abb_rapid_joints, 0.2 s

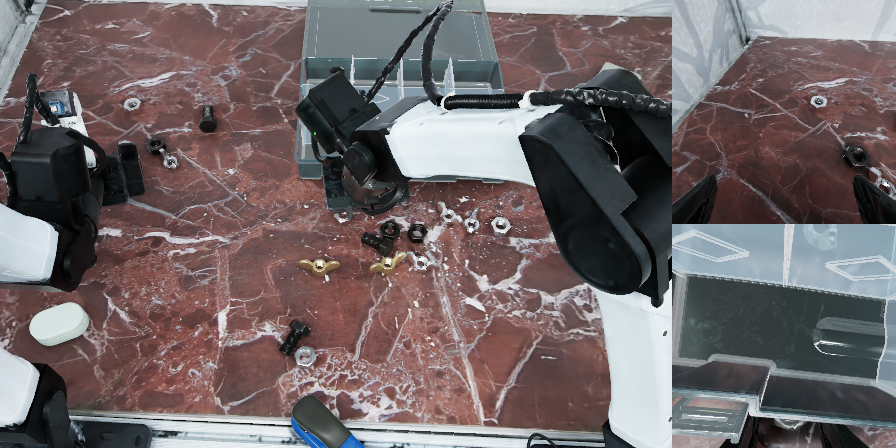R joints 45 120 78 -27 14 31, 360 -14 14, 42 7 -90, 18 -98 1, 38. L joints 0 91 18 48 -16 -4, 364 346 67, 86 27 -42, 27 -96 -6, 95. Camera -124 -5 708, 53 3 -85, 5 -100 0
T_ROB_R: MoveAbsJ [44.5,119.6,78.4,-27.3,14.3,31.1], vmax, fine, tool0;
T_ROB_R: g_MoveTo 37.8;
T_ROB_L: MoveAbsJ [0.3,90.7,17.6,47.6,-16.0,-3.6], vmax, fine, tool0;
T_ROB_L: g_MoveTo 95.0;

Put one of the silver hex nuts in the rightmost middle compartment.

T_ROB_R: MoveAbsJ [44.5,119.6,78.6,-27.7,14.0,31.2], vmax, fine, tool0;
T_ROB_R: g_MoveTo 12.0;
